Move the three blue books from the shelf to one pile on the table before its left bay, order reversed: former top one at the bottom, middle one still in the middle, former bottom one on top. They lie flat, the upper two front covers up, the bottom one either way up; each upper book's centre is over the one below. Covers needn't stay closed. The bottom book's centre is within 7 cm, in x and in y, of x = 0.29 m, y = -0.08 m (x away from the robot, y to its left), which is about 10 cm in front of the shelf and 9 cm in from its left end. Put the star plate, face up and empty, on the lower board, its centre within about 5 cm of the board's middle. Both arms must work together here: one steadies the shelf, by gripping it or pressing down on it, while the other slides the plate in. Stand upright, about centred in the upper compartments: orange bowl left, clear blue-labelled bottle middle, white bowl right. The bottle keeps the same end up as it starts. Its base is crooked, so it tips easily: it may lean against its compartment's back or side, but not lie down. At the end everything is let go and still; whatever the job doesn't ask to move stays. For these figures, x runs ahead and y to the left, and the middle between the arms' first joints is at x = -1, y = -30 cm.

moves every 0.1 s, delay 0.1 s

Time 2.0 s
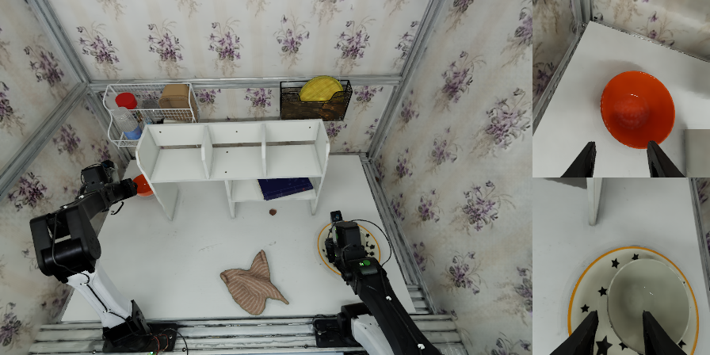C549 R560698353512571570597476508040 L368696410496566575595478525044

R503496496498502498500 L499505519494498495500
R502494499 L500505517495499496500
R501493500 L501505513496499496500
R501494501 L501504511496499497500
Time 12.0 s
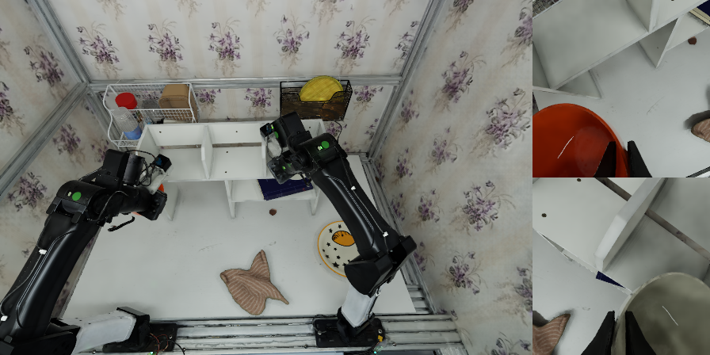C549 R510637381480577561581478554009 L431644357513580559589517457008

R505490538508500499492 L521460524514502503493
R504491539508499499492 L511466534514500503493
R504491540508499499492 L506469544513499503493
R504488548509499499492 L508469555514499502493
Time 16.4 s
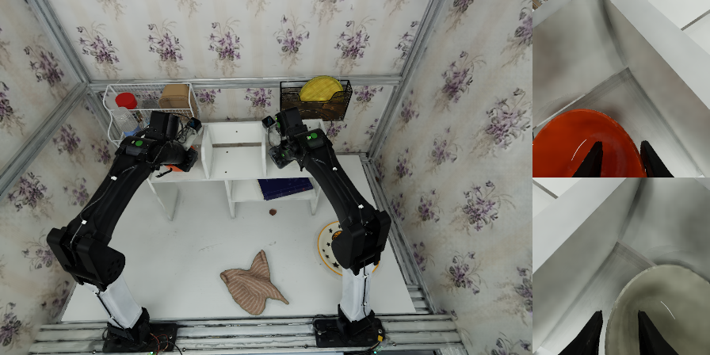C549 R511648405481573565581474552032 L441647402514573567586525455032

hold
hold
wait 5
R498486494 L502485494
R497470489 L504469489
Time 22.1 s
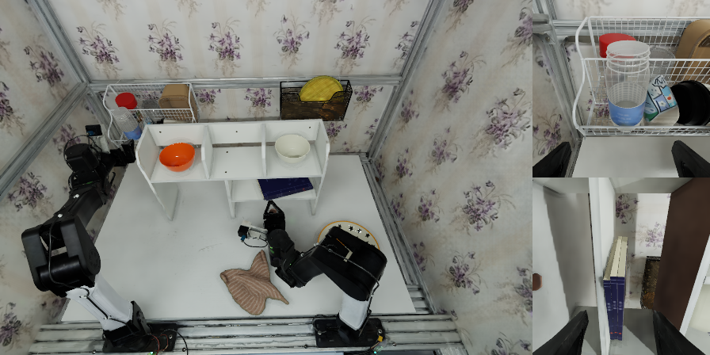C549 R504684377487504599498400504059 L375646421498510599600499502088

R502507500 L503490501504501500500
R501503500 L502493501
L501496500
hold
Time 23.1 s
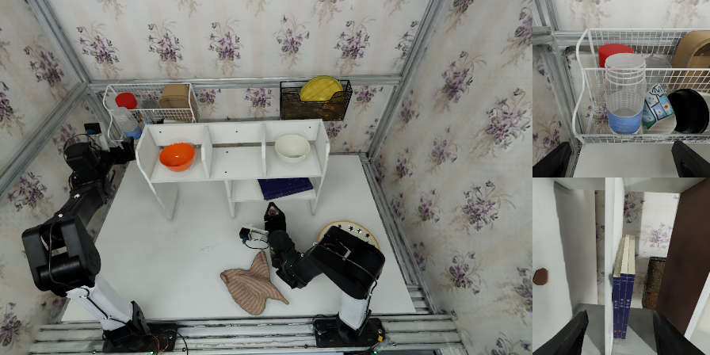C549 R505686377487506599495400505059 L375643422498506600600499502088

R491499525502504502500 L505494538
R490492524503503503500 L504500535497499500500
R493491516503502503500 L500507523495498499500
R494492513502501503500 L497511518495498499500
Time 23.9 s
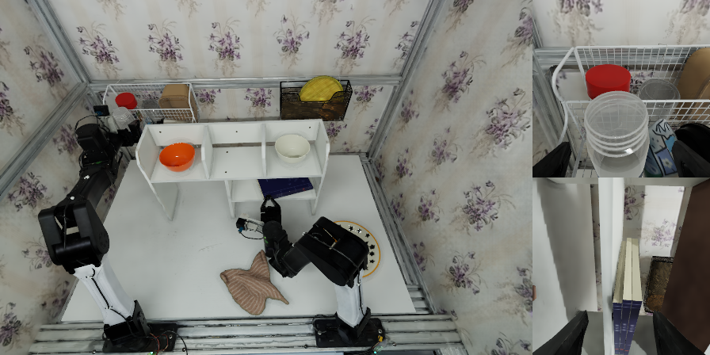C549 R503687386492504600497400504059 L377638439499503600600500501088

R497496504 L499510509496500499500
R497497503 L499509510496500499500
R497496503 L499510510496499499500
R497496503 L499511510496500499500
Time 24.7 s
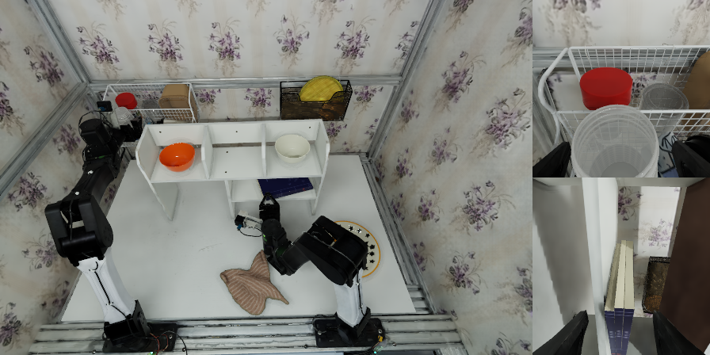C549 R502686387492503600498400503059 L377639444499504600600500501088

L500510501496500499500
L499509501497500499500
L499509501497500499500
L499508501
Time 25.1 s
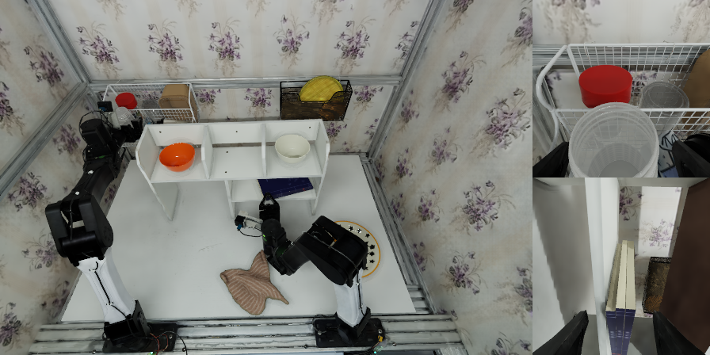C549 R502686387492503600498400503059 L377639444499505600600500501088

L499507501
L499504500
hold
hold
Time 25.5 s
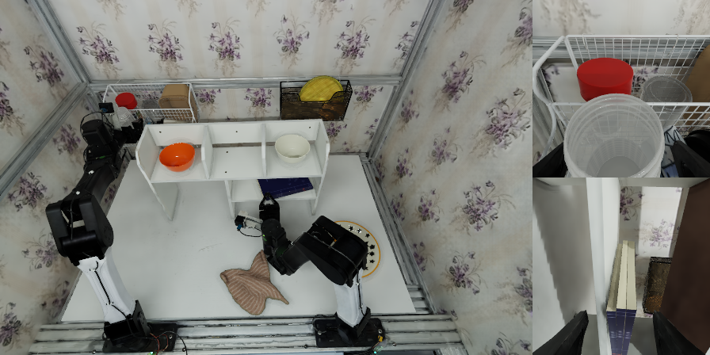C549 R502686387492503600498400503059 L377641445499507600600499501088

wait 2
R500499501501501501491
R500499501501501501491
R500499502501501501483
R500500502500500501487
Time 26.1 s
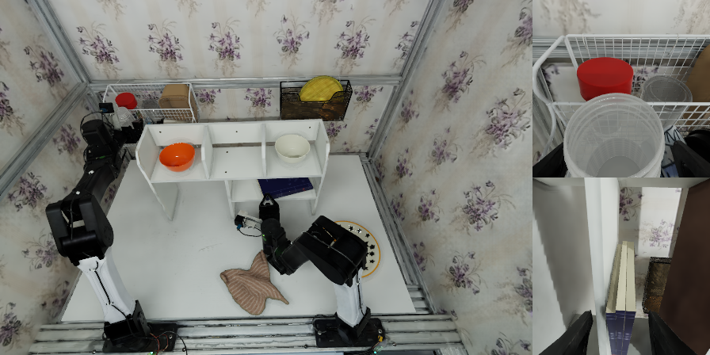C549 R501686387492503600498400503048 L377642445499507600600499501088

R500499502501501501493 L500499500500500501491
R501499503 L500499500500500501491
R501500503 L500499500500500500482
R501500503 L500499500500500500482
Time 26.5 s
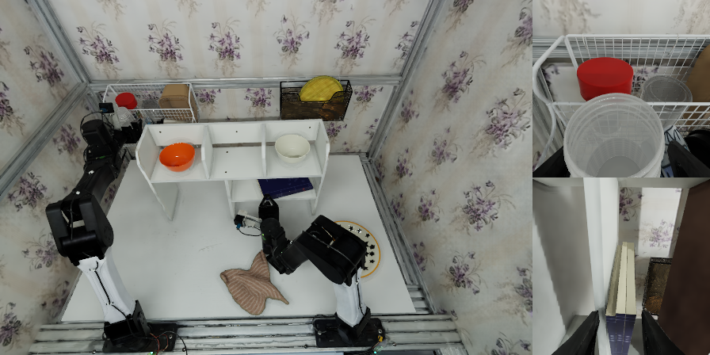C549 R501686388492503600498400503038 L377642445499507600600499501078

R501499503 L500499500500500500482
R500499503 L500499500500500500482
R500498503 L500499500500500500482
R500498502 L500499500500500500482
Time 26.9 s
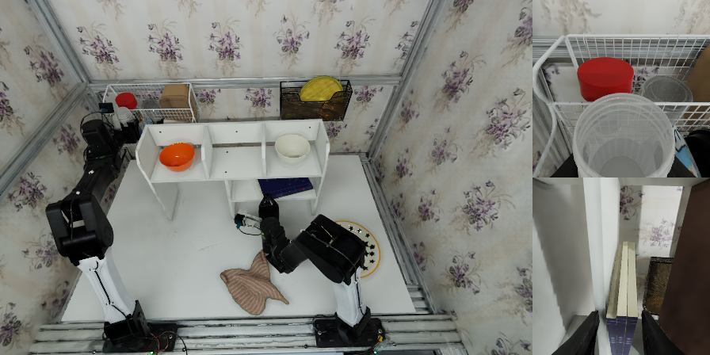C549 R501686389493503600498400503038 L377642445499507600600499501054

L500499500500500500482
L500499500500500500491
R501500500500500501491 L500499500500500501491
R501500500500500501491 L500499500500500501491
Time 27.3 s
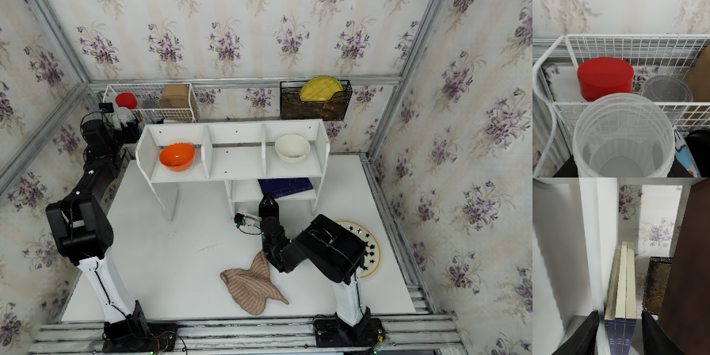C549 R501686389493503600498400503036 L377642445499507600600499501053

R501500500500501501482
R501499500501501501482
R500499500501500501483
R500499500501500501491
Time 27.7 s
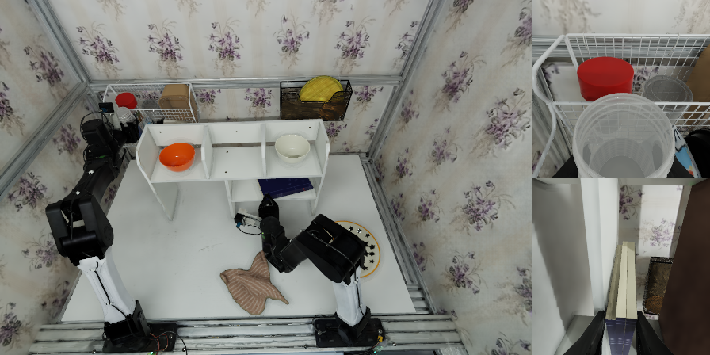C549 R501686389493503600498400503026 L377642445499508600600499501053

R500499500500500501491
R500499500500500501491
hold
hold
hold
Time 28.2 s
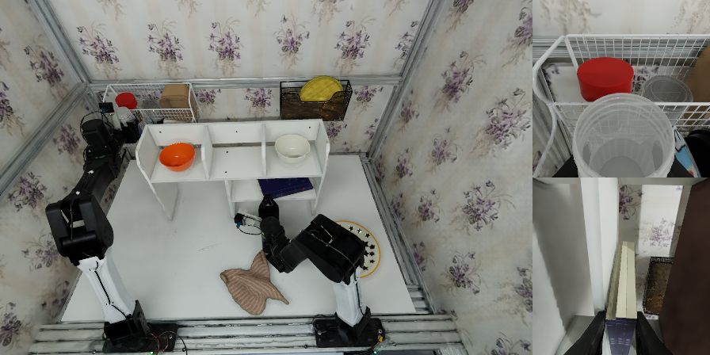C549 R501686389493503600498400503026 L377641445499508600600499501053

R498499498 L500485499
R497499496 L501470498
R496498495 L501464497
R494498493 L501462492501500499490
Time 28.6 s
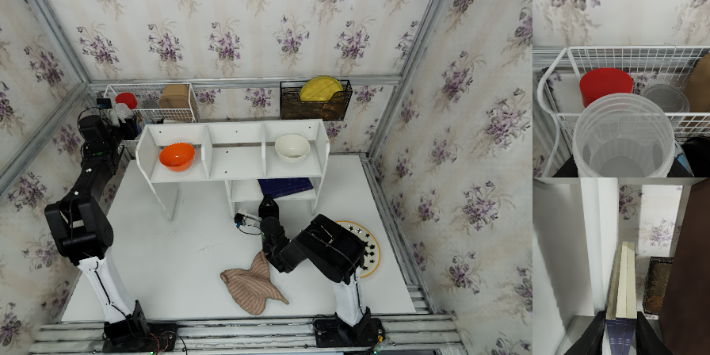C549 R501686389493503600498400503026 L377635445499506600600500501053

R493497491500502500490 L501468488
R492497489 L502471486
R489497486 L505464477500500499490
R487496486 L506459468503500499490
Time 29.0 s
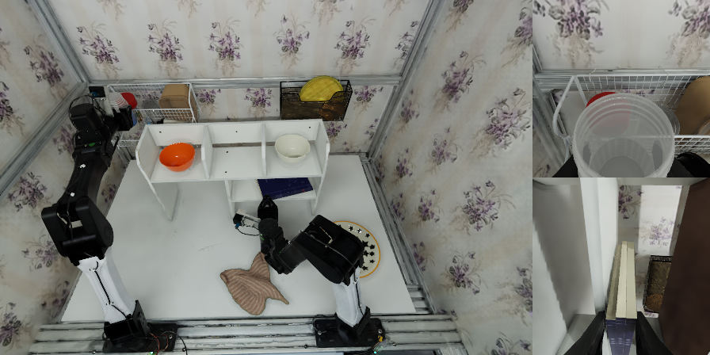C549 R501686388494503600499400503026 L377627444499506600600500501053

R486496485500501499490 L507455461504500499490
R488496488 L505464467504500499490
R488496488500501499490 L504467467504500499490
R487496489 L503474467503500498490
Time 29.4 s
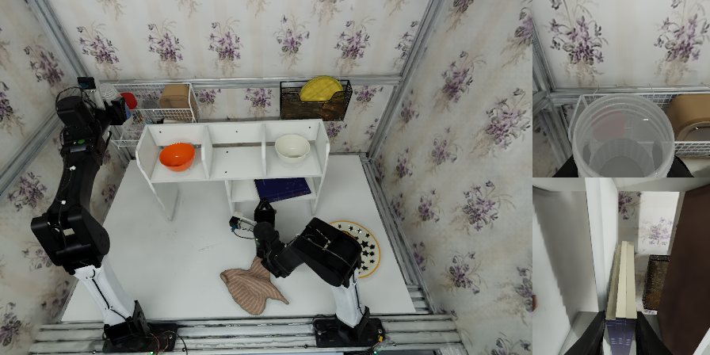C549 R498686385496503600500400503026 L379613435499501600600502501053

R486496488500502499490 L504475465502500497490
R488496490 L503478470502500497490
R489497491 L506473468504501498490
R490497492501501499490 L508472466504501498490
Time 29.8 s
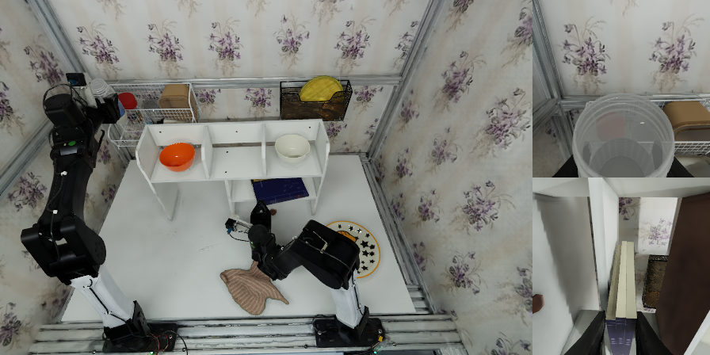C549 R496686382498503600499400503026 L380607429498498600600502502053

R489498491 L509472463503501497490
R490497492 L508477470503501497490
R490498492501501499490 L517480472502502497490
R490498493 L526486475501502497490
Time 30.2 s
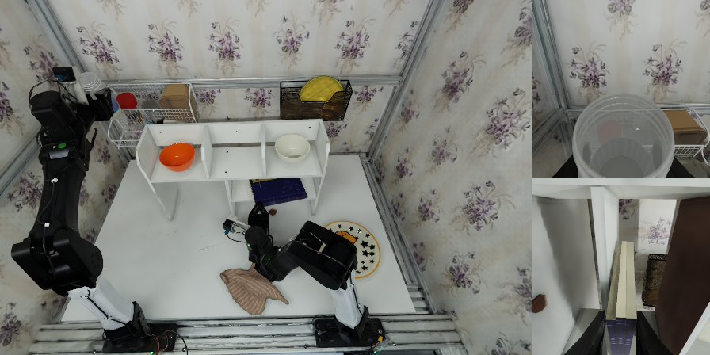C549 R494686381500503600500400503026 L382596419498492600600503503053

R490498493 L534490476500502497490
R491498493 L543493481499502497490
R492498494 L545496484499501497490
R493497495 L543500488498499497490
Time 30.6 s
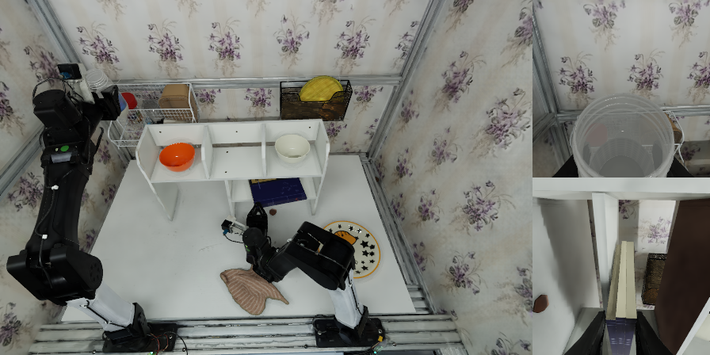C549 R493686380501502600500400502026 L394591414502490600600502499053

R493497495 L527506492498498497490
R493497495 L525507493497497498490
R494498496 L528506492498497498490
R496498498 L535503491498497498490
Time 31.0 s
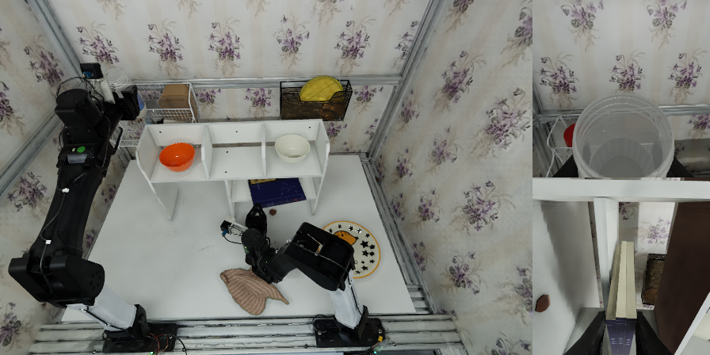C549 R492686379501502600500400502026 L406591414502492600600501498053

R498498500 L529502490
R499498500 L527501490
R499498500 L526500489499497499490
R499498500 L533499489499497499490
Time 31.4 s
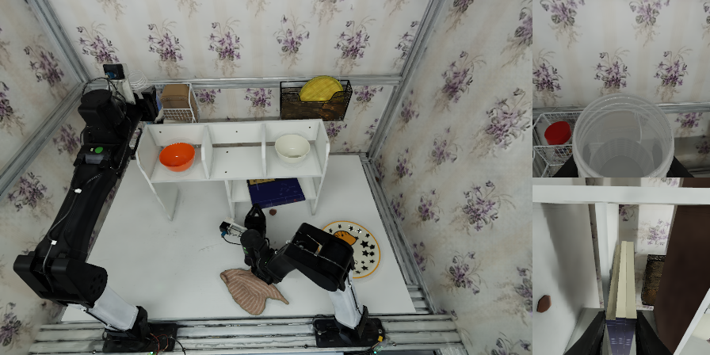C549 R492686379500502600499400502026 L419592413503493600600500497053

R499498500 L528499490
R499498500500500499540 L525497491
R500498501500500500540 L525496492500497500490
R500499500500500501530 L533496493
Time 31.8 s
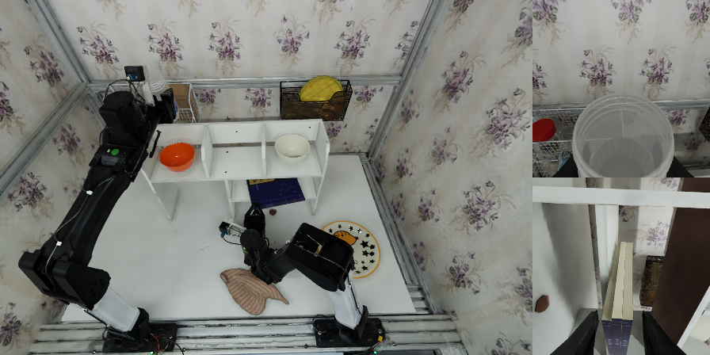C549 R491685379500502600498400502052 L431593411504494600600500496053

R503503499499500501506 L528500496
R505502492 L528506500
R507500485 L528508501497497501490
R509497479 L535505500498498500490
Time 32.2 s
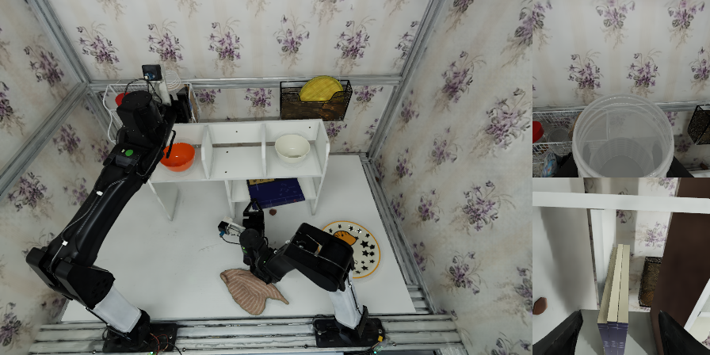C549 R491685378499502600498400502070 L442591410504493600600500496053

R509496483 L529504498
R509498491500503501500 L528504498
R509502497499503501500 L529505499498498501490
R508504498499503500500 L536504500498498501490
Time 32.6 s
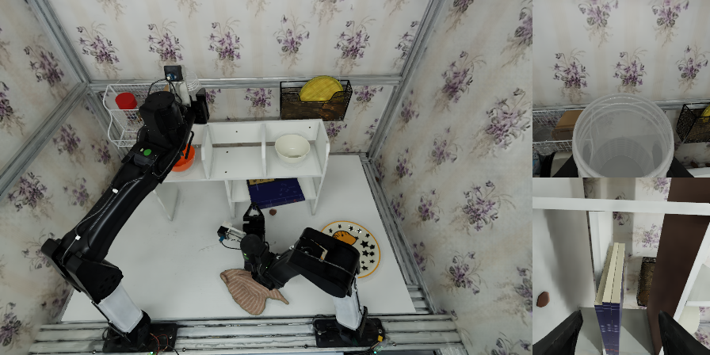C549 R491683374498501600498400501070 L454591409505493600600500495053

R508504498499503500500 L530506499497499501490
R519504498498498500500 L528514500495498501490
R530503497497492500500 L528520502494498501490
R536500497496487500500 L533522503493498501490
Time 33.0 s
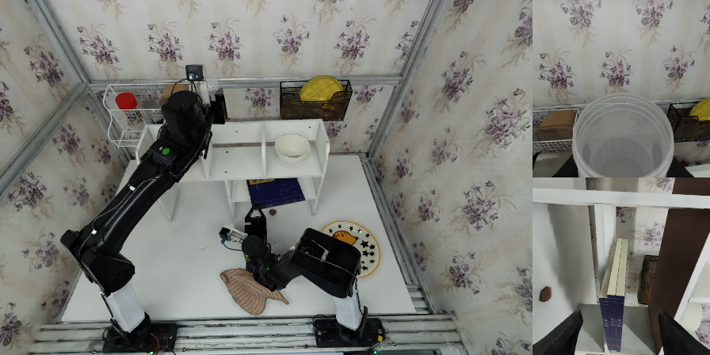C549 R494684373497503600497400502070 L465591408506494600600500494053

R523495501498490502500 L526520502494499501490
R517497501498487502500 L519531504491499501490
R518503500496484500500 L509539506489498500490
R527506498495482499500 L507547509488498499490
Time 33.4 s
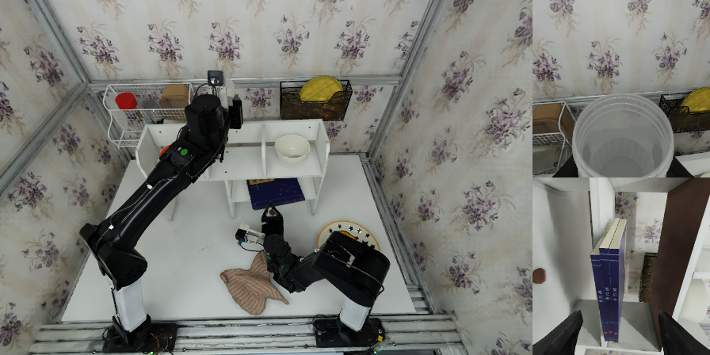C549 R504683372489504599497400504070 L475597409507500600600502493053

R519502500496486500500 L507541508489499499490
R514505500497484500494 L506549509488499500490
R516511501495483498494 L503554510486499500490
R528514502495482498500 L502561511485499500490
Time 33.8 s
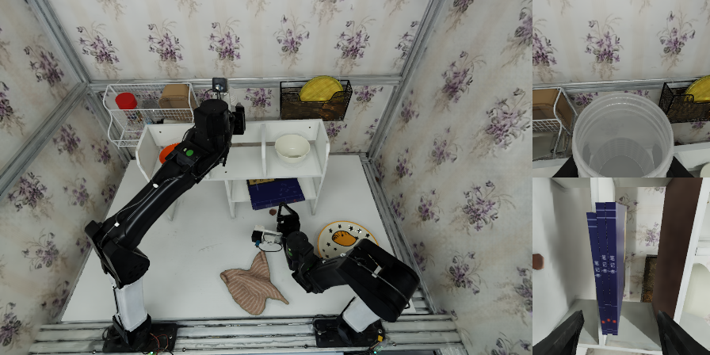C549 R513681373479505598499400505067 L475604411505506600600502495053

R519508501496485498500 L502550508487500500490
R514509501497483498491 L501548508489500500490
R514513503496482498491 L499544507490499500490
R524516505496484498495 L499544507491500499490
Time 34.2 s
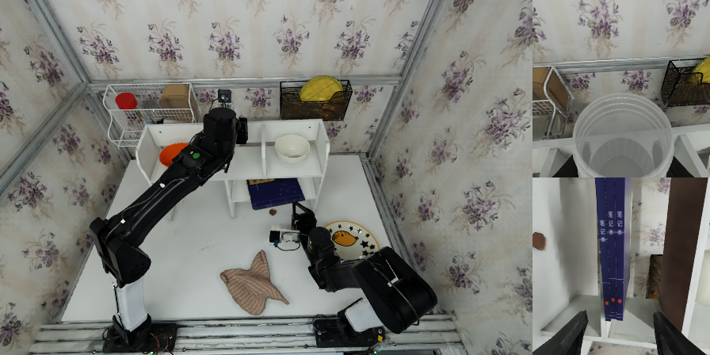C549 R525684375469509595498400508058 L476618412504518598600502495053

R515513502497486498500 L499534505493500499490
R505512499497485498491 L499528504495500498490
R502510498498486499491 L499520503497500498490
R507509500498488499495 L499517502498500498490
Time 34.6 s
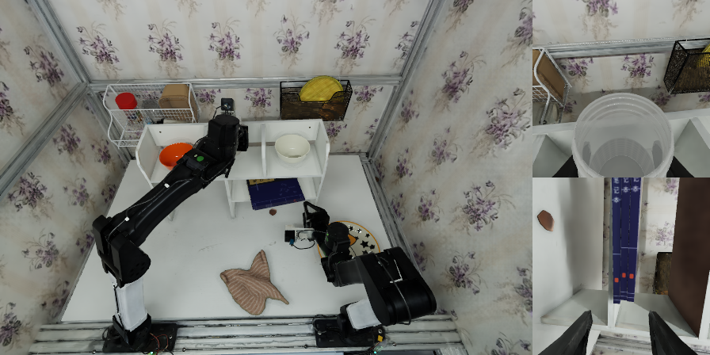C549 R534686377462512592497401511049 L476626413504523597600504495053

R508508502499490499500 L498514502
R505505501500491499500 L498510501500499497490
R503502502500492499500 L497508501500499497490
R503500503501493499500 L497505501500499496490
